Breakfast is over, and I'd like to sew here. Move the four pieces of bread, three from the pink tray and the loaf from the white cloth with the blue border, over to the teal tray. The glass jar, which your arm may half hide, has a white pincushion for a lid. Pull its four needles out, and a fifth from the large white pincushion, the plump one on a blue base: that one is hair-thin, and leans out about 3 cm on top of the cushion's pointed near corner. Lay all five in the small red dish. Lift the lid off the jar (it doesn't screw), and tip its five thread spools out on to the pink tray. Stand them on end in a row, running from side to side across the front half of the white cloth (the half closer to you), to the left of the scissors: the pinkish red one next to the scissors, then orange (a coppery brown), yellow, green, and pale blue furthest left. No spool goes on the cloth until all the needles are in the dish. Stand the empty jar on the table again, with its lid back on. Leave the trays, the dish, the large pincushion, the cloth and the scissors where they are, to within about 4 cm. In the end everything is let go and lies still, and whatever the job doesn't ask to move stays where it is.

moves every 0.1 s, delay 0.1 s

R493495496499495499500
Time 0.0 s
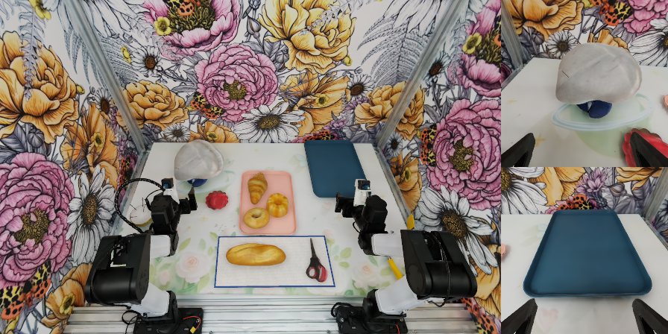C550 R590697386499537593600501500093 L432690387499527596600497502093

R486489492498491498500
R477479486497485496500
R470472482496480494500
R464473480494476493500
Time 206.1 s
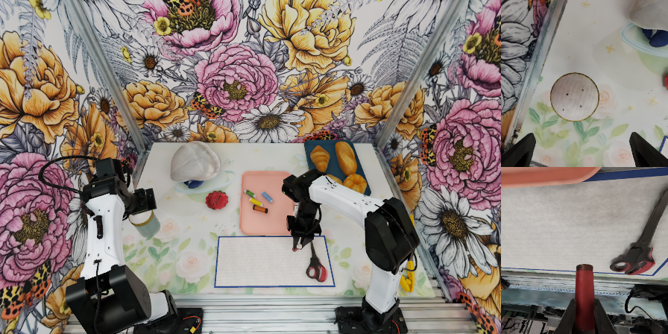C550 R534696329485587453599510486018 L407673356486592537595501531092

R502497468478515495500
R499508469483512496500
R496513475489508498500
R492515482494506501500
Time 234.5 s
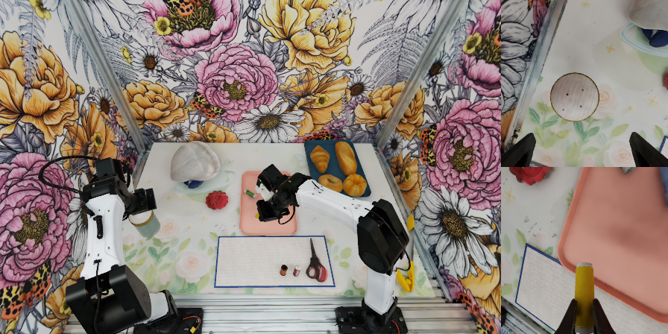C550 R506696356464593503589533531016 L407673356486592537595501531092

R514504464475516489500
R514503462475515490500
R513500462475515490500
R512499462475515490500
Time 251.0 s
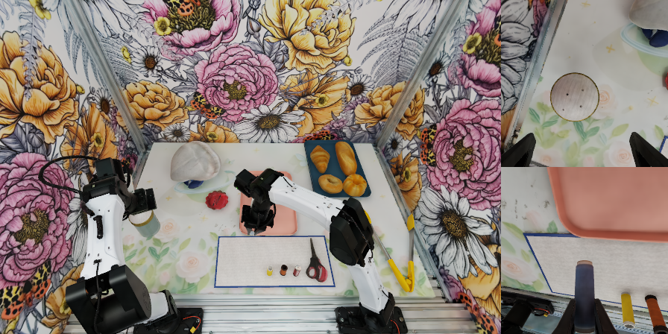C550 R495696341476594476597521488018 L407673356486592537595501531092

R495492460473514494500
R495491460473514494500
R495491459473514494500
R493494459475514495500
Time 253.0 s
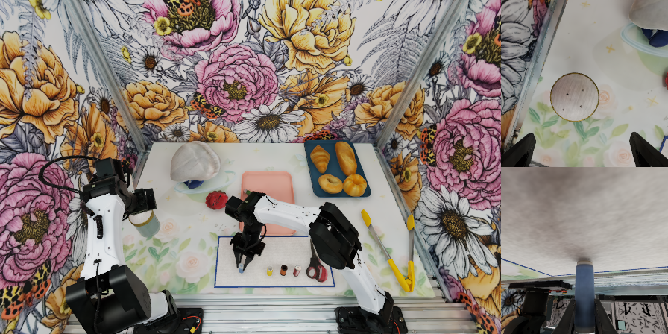C550 R486706318472578445591505460018 L407673356486592537595501531092

R504501495497500497500
R504500495497500497500
R504500495497500498500
R504500496498500498500
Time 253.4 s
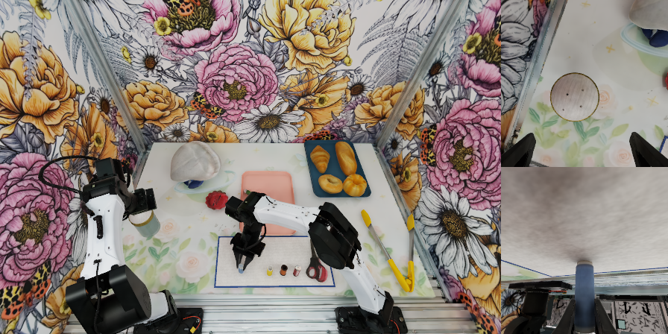C550 R486706318472578444591504459018 L407673356486592537595501531092

R503499497
R503500498
R502500498
hold
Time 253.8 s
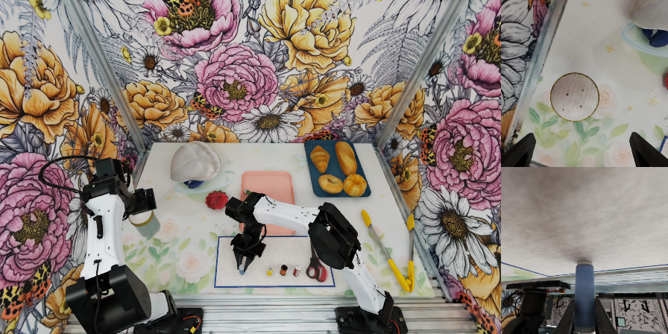C550 R487706317473578443591502460018 L407673356486592537595501531092

hold
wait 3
R500500501500500500515
R500500501500500500515
R500499501501500500510
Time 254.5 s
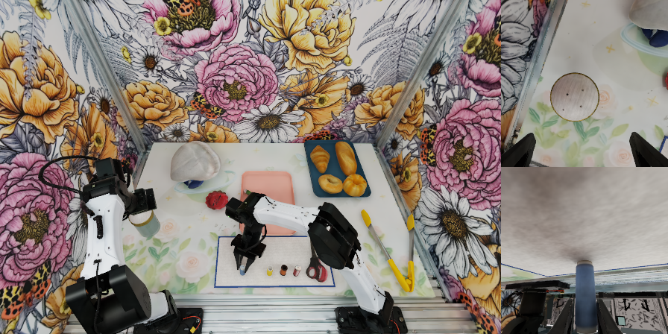C550 R487706317473577442591502459032 L407673356486592537595501531092

hold
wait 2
R504496511
R508493521500501500500
R512484530503499499500
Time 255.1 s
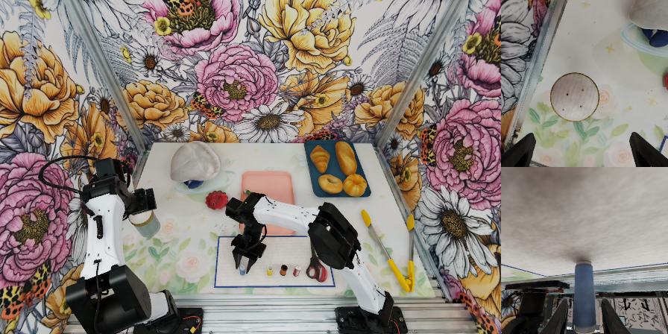C550 R488706317474577442591500459033 L407673356486592537595501531092

R515478537506497499500
R521468539512492496500
R527461536515487494500
R537467529516486492500
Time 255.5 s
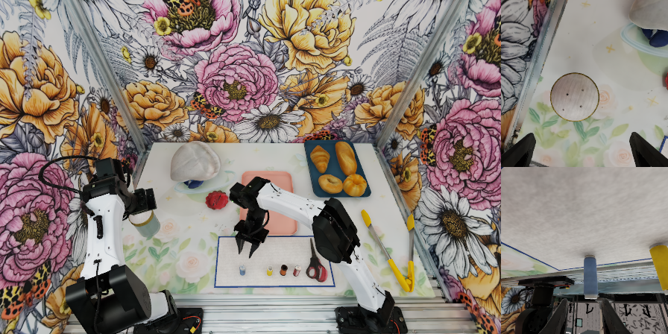C550 R490696330475582449592505462033 L407673356486592537595501531092

R548477522516487491500
R553487516513489490500
R553484515515490494500
R551480516518491498500
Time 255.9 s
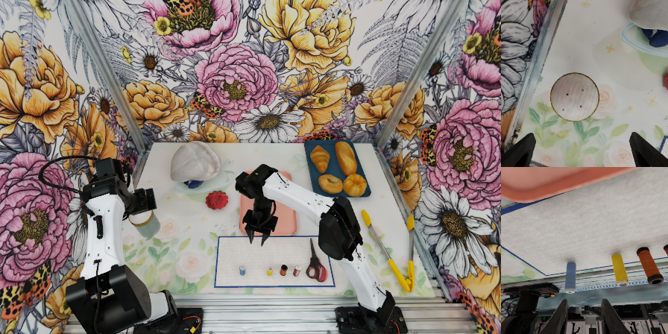C550 R503693334487589456596500472033 L407673356486592537595501531092

R550482516519491500500
R547484519520491501500
R544488522521491502500
R543490523520491501500
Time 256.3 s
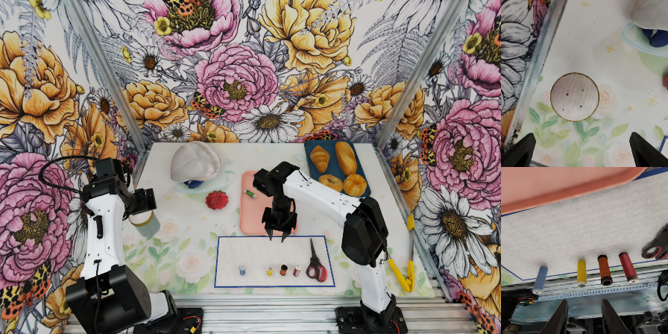C550 R520690335492594467597500478033 L407673356486592537595501531092

R543490523521491501500
R543489524521490501500
R544489523521490501500
R544488524521490500500
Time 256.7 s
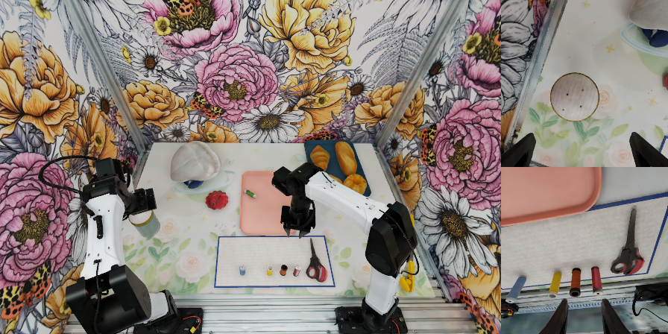C550 R534689338495598479599502484033 L407673356486592537595501531092

R544489524521490500500
R543489523521490499500
R541489522520491499500
R536489522519491499500
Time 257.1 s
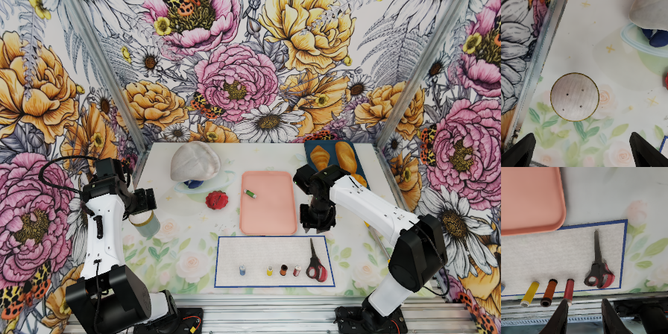C550 R548687342496600492599503490033 L407673356486592537595501531092

R531490521517492499500
R525491519516492499500
R520492517514493499500
R516491515513494499500
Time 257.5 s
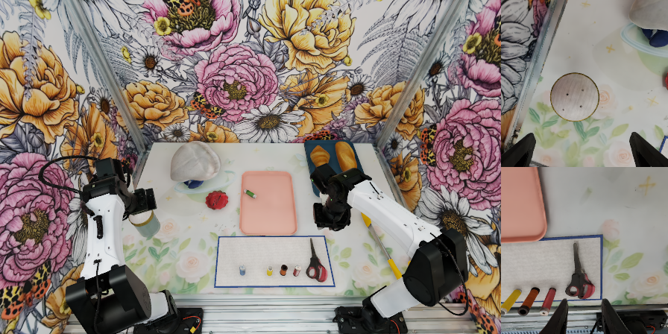C550 R557687344497600502600503496033 L407673356486592537595501531092

R514491515512496499500
R513491514511496499500
R512491514510497499500
R512492513510497499500
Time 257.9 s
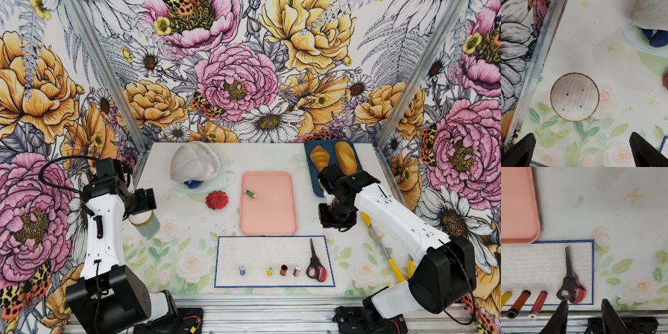C550 R561686345498600505600502498033 L407673356486592537595501531092

R512492513510497500500
R511492512509498500500
R508491512509498500500
R504491511508498500500
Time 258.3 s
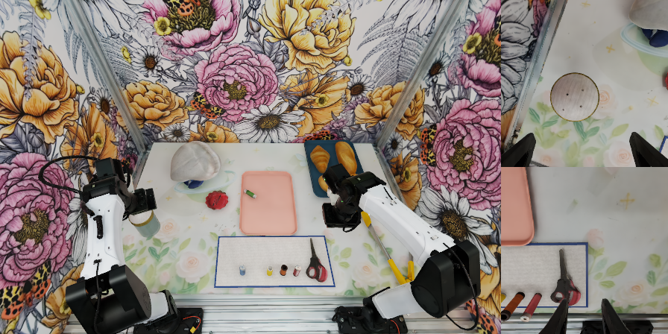C550 R563686346498600508600502500033 L407673356486592537595501531092

R503492510508499500500
R503492510507499499500
R503492510507499499500
R503493509506500500500
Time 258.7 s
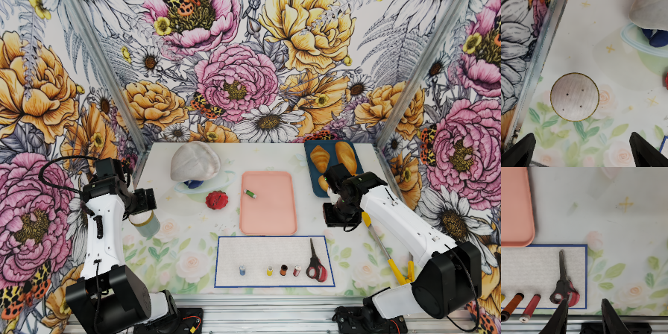C550 R563686347498599510600502501033 L407673356486592537595501531092

R502495507505500500500
R501497504
R499499502
hold
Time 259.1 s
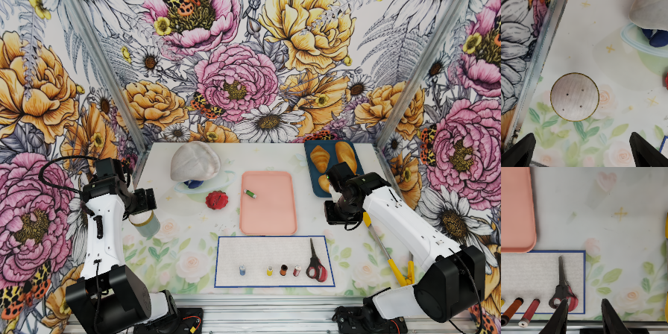C550 R564684348498599515600502501033 L407673356486592537595501531092

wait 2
L512501503502504500500
L524503506504508500500
L537504509506512500500
L543503510507514499500
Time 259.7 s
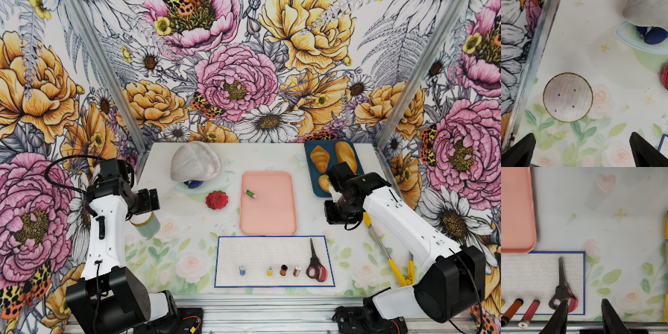C550 R564684349498599515600502501033 L412675357489591539597501524092

L540501511508513499500
L540502512509513498500
L542503513509513498500
L543502513509513498500
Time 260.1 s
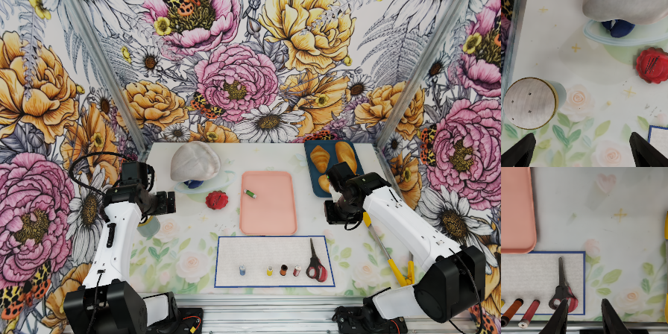C550 R564684349498599515600502501033 L425677359496589545600500509092

L543502514510513498500
L543504514510513497500
L542505514510513497500
L542507515510513497494
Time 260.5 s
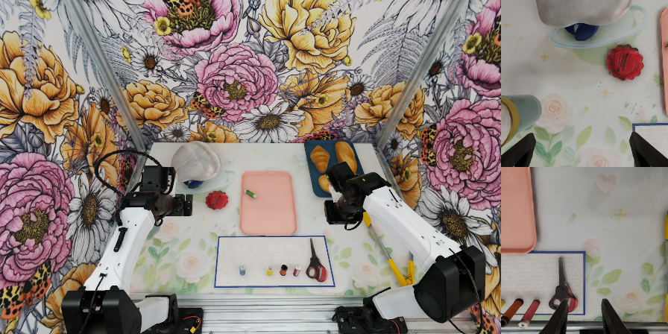C550 R564684349498599515600502501033 L439680362504586550600500493092

L542509516510513497494
L542511515510513497488
L542514516510513497488
L542518516509513497488
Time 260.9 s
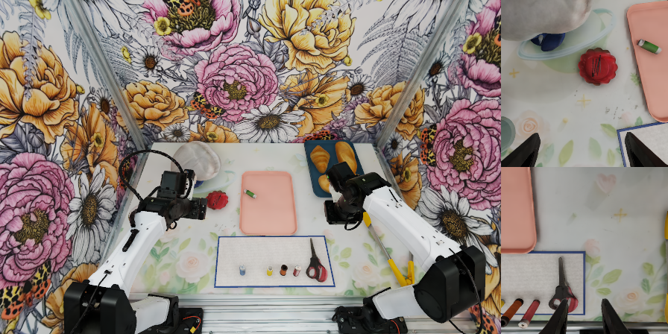C550 R564684349498599515600502501033 L452684364513582555597500478077

L541520516509512497488
L541520517509513497488
L541519517510513496488
L541518518510513496488
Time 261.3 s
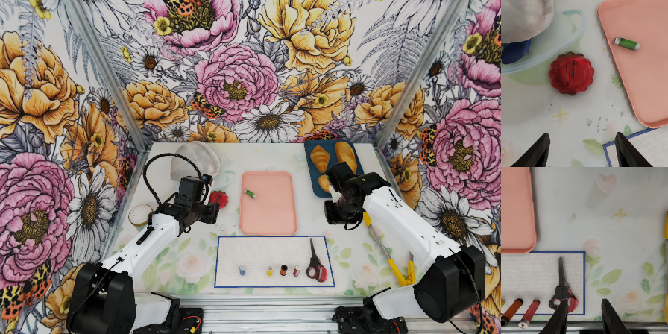C550 R564684349498599515600502501033 L464693367521580556594500465060

L540517516510513497488
L537513515510512497488
L532509513509511497488
L526506511508509497488
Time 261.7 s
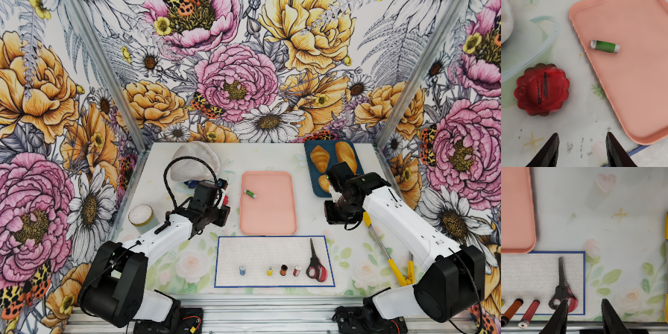C550 R564684349498599515600502501033 L474700369529577558589501455041

L521505509507508497490
L518505507506507498495
L516505505504506498500
L515505504504506498500
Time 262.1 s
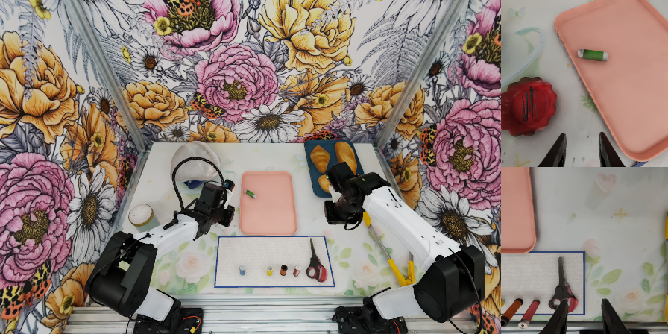C550 R564684349498599515600502501033 L479702372532574559587502450032

L514505503503505498500
L514505502503505499500
L514506501502505499500
L512505501502505499500
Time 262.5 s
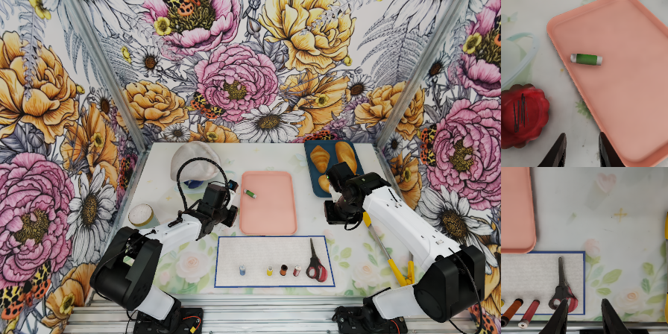C550 R564684349498599515600502501033 L482703372535572560585502448032

L508504501502504499500
L506502501502503499500
L505501500501503499500
L505502499
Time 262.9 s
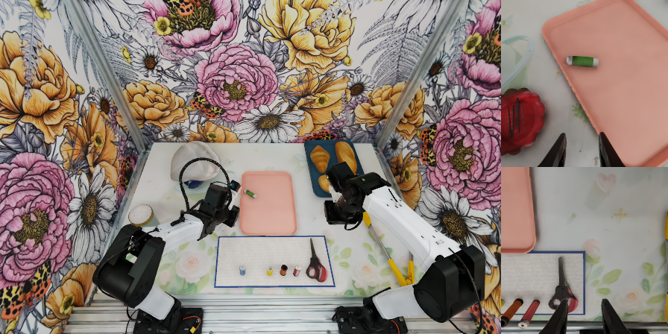C550 R564684349498599515600502501033 L483703373535572560585503447032

L505503499
L504502499
L503502499
L502501499
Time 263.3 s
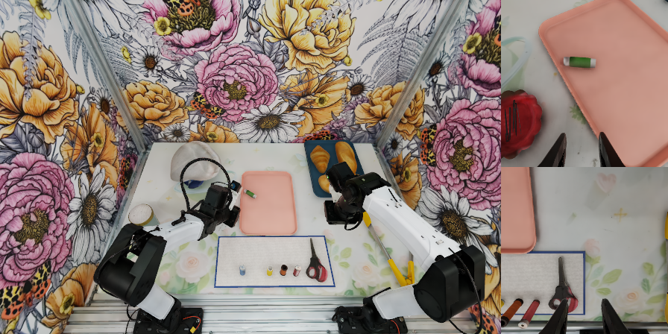C550 R564684349498599515600502501033 L484704373537571559583502445032

hold
hold
hold
hold
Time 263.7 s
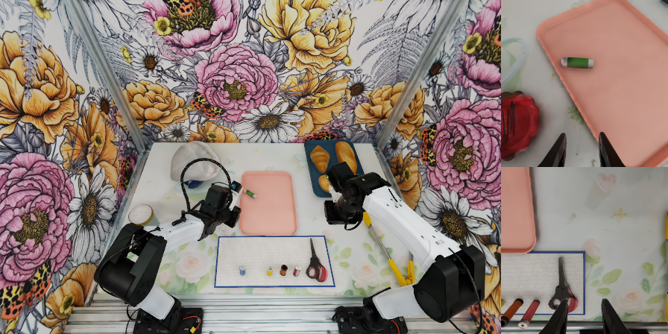C550 R564684349498599515600502501033 L484704373538571559583502444032

L501501502501495500500
L503501505501490500500
L505501510502483500500
L504500515502476500500
L503496521503472499500
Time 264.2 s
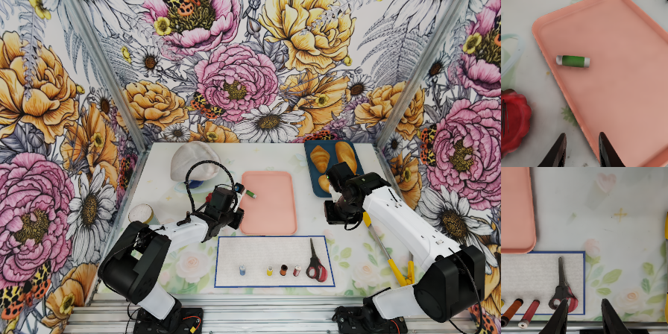C550 R564684349498599515600502501033 L487707372532573561587503450032

L503489526505469499500
L501487527506467499500
L500490524506466499500
L497494521505465500500
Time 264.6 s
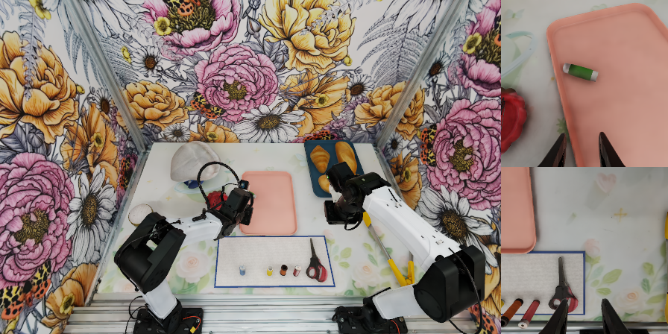C550 R564684349498599515600502501033 L492706378517570569596503473032

L495496519504465501500
L494495519504465501500
L494495517504466502500
L493496515504466502500
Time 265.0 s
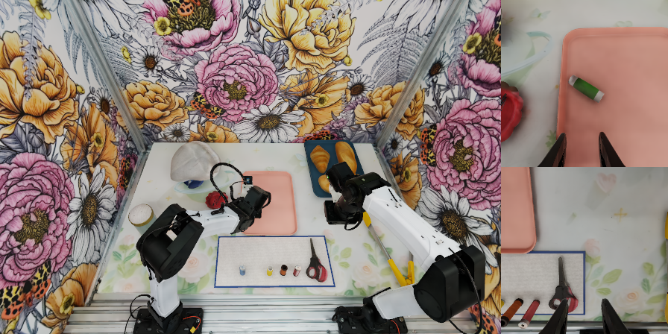C550 R564684349498599515600502501033 L496707384498568573600502500032

L492497513503466503500
L490497511503466504500
L489497509502466504500
L488498507502467505500
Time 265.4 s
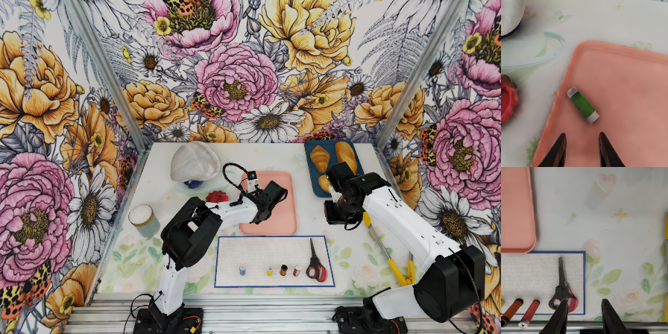C550 R564684349498599515600502501033 L501707391479567571596500528032

L488498505502467506500
L487498503502467507500
L486498501501468508500
L483497499500469510500
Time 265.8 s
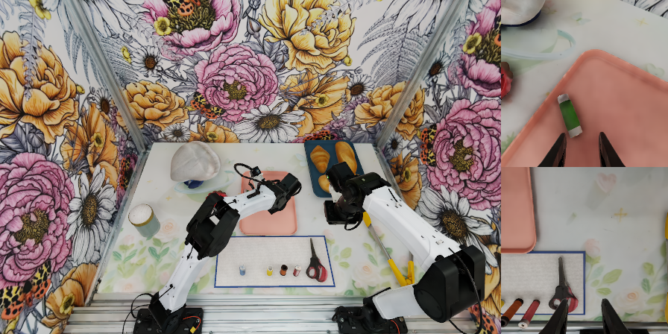C550 R564684349498599515600502501033 L505707397462567564584495554032

L480496497499470511500
L474501494498476512500
L467506489497481513500
L462510484494488516500
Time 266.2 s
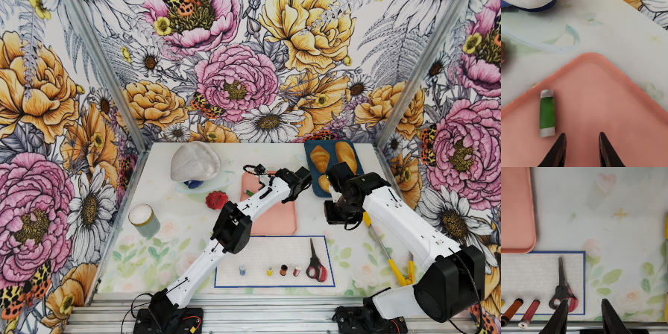C550 R564684349498599515600502501033 L508711401451567555569492572032

L468506488496492514500
L473503493497495512500
L477498497499496510500
L479498499500497509500
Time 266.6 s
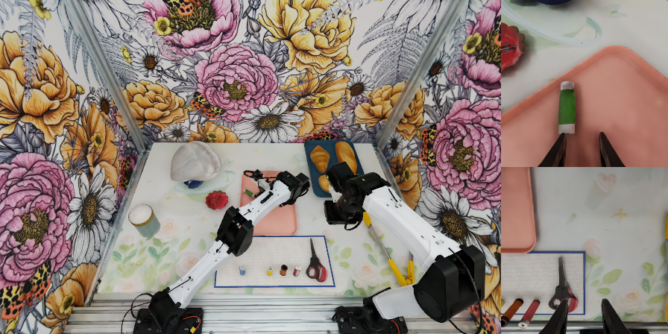C550 R564684349498599515600502501033 L504715398445567550566498575032

L480499500500498509500
L481502500500498509500
L481504500500498509500
L484498502502498506500
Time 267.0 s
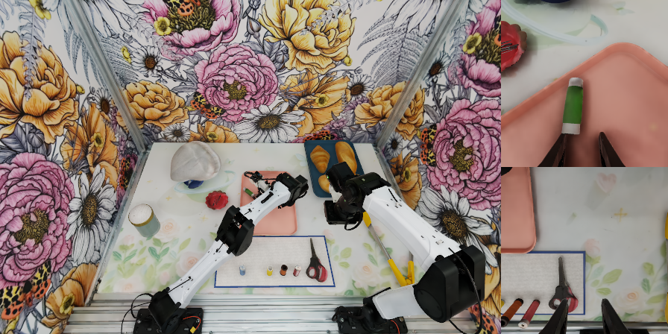C550 R564684349498599515600502501033 L502717398441564550566501575032

L487498501500498503500
L489498501
L489498501499498502495
L489498501499498502495
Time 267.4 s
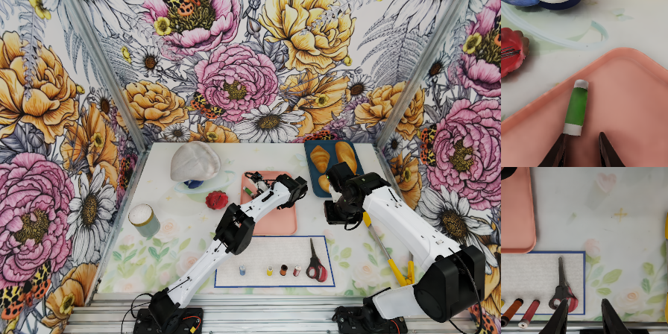C550 R564684349498599515600502501033 L502717398441562551566501575030

L489498500499498502494
L490498500498498501494
L491499500499498501494
L492499500499498501494
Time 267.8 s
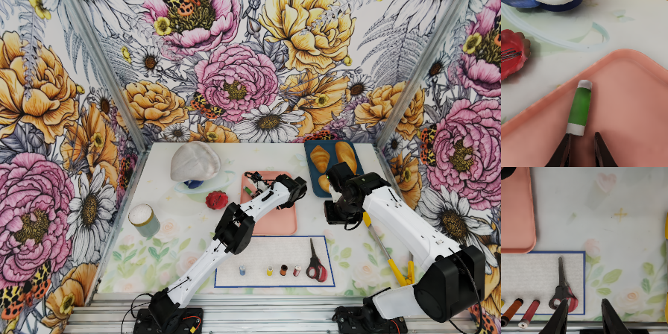C550 R564684348498599515600502501033 L500717399440562551565501576021

L494498499499499501494
L497499498499499501494
L499499498499500501494
L500498498499500501494
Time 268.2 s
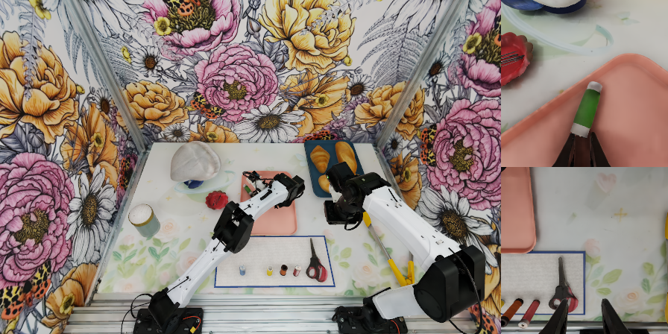C550 R564684348498599515600502501033 L499717399439562549564502576013

L501498499500500501495
L501498499500500501495
L500501499500501502495
L498505498499501503500
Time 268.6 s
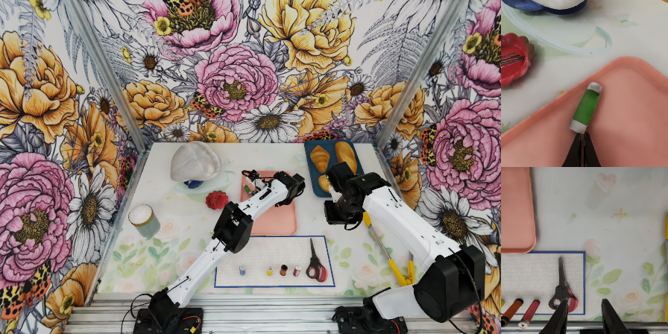C550 R564684348498599515600502501033 L499715399440563549564501577000

L499505498499501503500
hold
L502498502
L500498502
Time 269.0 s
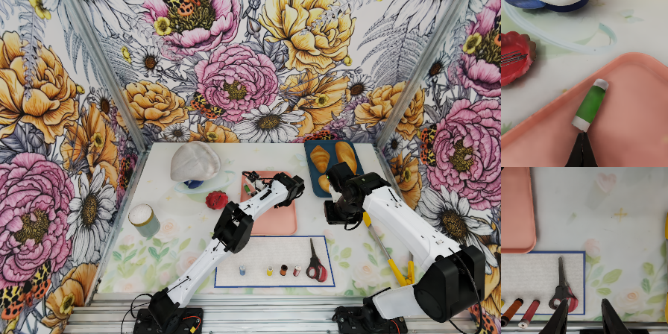C550 R564684348498599515600502501033 L498717398439563548564503577000

L500498501
L500498501
L500498501
L499498501
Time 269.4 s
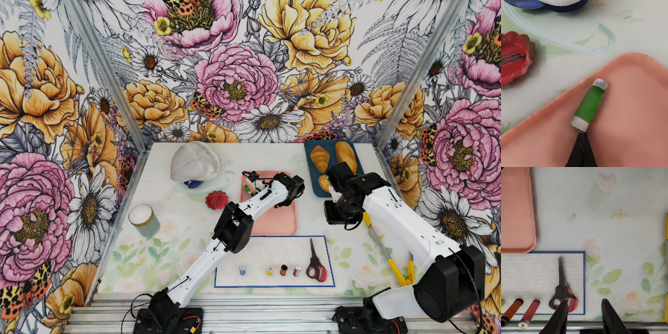C550 R564684348498599515600502501033 L498717398439563548564503577000

hold
hold
hold
hold
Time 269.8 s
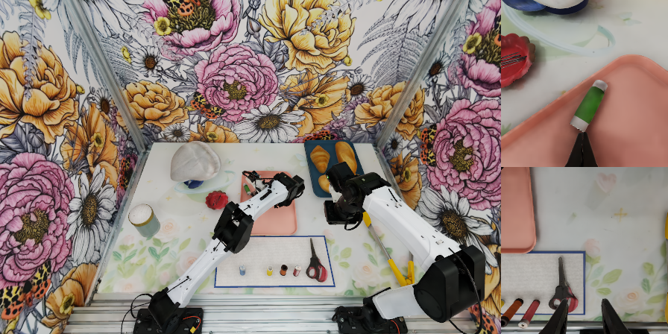C550 R564684348498599515600502501033 L498717399439562549564503577000

L501499498500505500531
L503499497500509500531
L505496496500516497519
L511496500501520492500
